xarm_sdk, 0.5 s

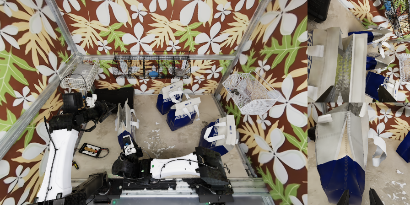R 184 154 198, 93 25 -27, 27 -96 7, 28. L 297 246 341, 65 -52 -54, 17 -60 78, 57. Camera -97 26 839, 66 0 -75, -1 -100 -1
right.set_servo_cartesian([183.6, 153.7, 198.4, 166.2, -74.1, 29.1])
right.set_gripper_position(249)
left.set_servo_cartesian([296.5, 245.9, 341.5, 124.8, -17.4, 39.6])
left.set_gripper_position(515)

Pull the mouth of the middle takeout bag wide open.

right.set_servo_cartesian([189.6, 79.5, 219.2, 174.1, -76.2, 32.7])
right.set_gripper_position(245)
left.set_servo_cartesian([283.6, 248.5, 338.1, 137.8, -28.4, 37.4])
left.set_gripper_position(507)
